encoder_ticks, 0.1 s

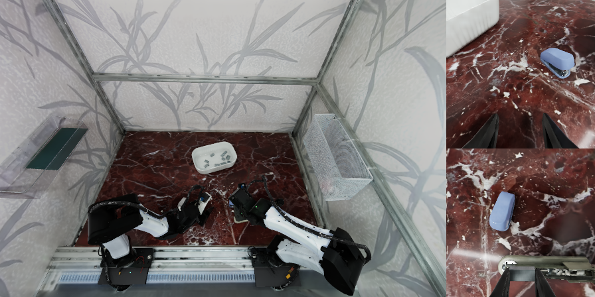R joints 46 61 33 -41 15 33, 182 -176 74, 42 7 -90, 18 -98 1, 25. L joints -65 100 25 42 -22 -12, 213 -14 40, 66 -55 -51, -64 -77 -1, 48. Camera -130 -64 901, 63 -2 -78, -1 -100 3
2572,2739,2419,1578,2223,2419,25,1312,3184,2327,2531,1794,1907,48

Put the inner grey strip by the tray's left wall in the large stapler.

2584,2713,2404,1532,2211,2450,21,1312,3184,2327,2531,1794,1907,48
